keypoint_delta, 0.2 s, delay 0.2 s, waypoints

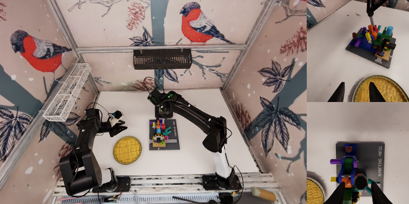R 50 693 465, -1 94 34, 100 1 1, 37. L -184 700 398, 76 53 39, 46 -1 -89, 36. Camera 883, -1 77 64, 100 1 0

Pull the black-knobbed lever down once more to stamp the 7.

R502513505503500500494499501 L500499500498503503503502495
